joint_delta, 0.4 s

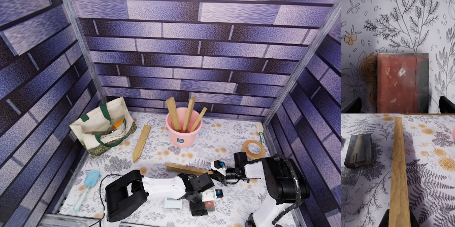R joints -1 101 32 -3 -63 -68, 268 -162 28, 18 88 -44, 98 -20 0, 18. L joints -70 110 70 -28 9 19, 131 -104 30, 0 -41 -91, -100 0 0, 93. Camera -115 51 885, 70 -1 -71, -1 -100 1

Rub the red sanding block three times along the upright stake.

R500511496510500501482 L501504481512501501501
